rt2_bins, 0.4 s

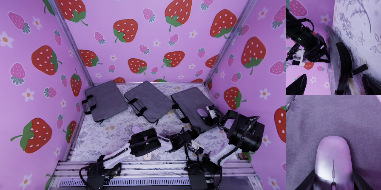R 343 -423 46, 73 30 -61, 38 -92 0, 58. L 209 -306 55, 49 -84 -24, -10 22 -97, 92. Camera -123 63 879, 64 0 -77, -1 -100 -1

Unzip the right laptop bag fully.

0 128 128 128 128 128 128 115 130 119 129 127 127 127 1
